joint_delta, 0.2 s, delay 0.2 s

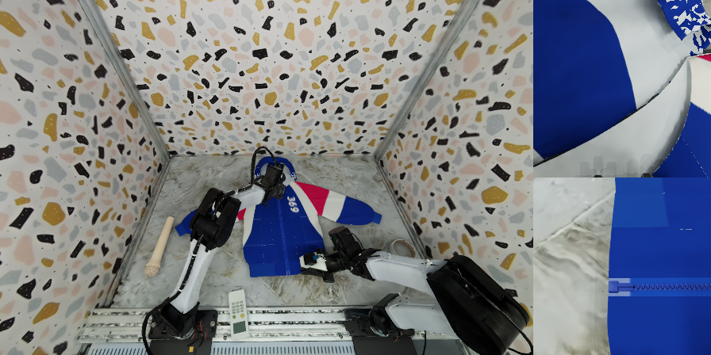R joints 28 80 19 0 -47 -51, 148 -86 31, -4 79 -61, 100 6 0, 11. L joints -33 137 98 -8 -5 -5, 521 -4 30, 63 -30 -72, -42 -91 1, 19. Camera -62 59 790, 65 -1 -76, -1 -100 1

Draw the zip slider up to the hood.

R496435543383497489514 L493459491469491492514
